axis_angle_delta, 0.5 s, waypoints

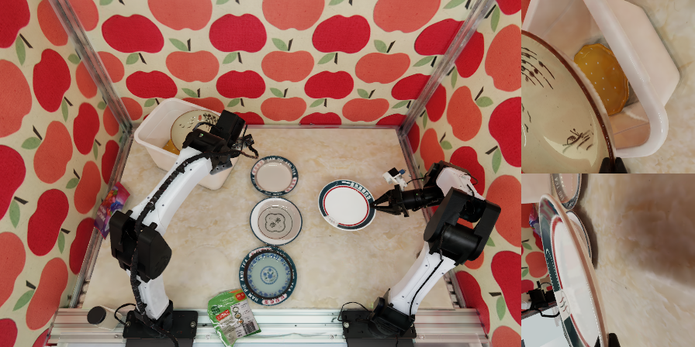R 323 -329 118, 8 83 -56, -5 -56 -83, 4. L 432 175 238, 56 26 -79, -69 -38 -62, 5. Camera -86 37 946, 54 -1 -84, 0 -100 1

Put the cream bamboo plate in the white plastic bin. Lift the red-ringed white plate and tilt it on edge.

right position: 0.0 0.0 0.0; rotation: -0.47 -0.88 0.00 0.1; gripper: 0.0
left position: 7.4 5.9 -0.7; rotation: -0.10 -0.19 0.98 10.5; gripper: 0.0
